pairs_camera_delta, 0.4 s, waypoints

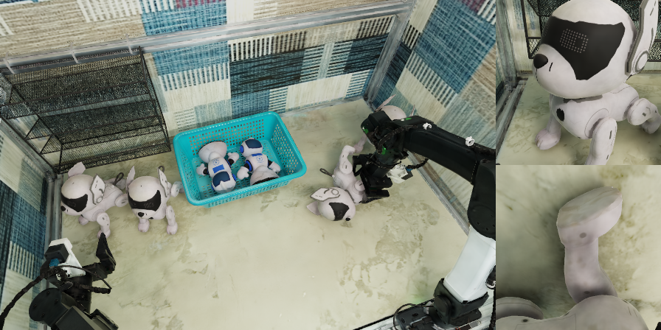R 328 63 886, -16 60 79, 10 80 -59, 90. L -394 187 726, -25 -73 63, 97 -21 13, 91. Camera 823, 1 -57 -82

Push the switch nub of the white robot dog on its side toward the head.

R: position x=-5 y=+1 z=-6 rotation rx=+1.1 ry=-0.5 rz=+0.1 grip=-19 | L: position x=+0 y=+0 z=+0 rotation rx=+0.5 ry=+0.3 rz=+0.4 grip=+1
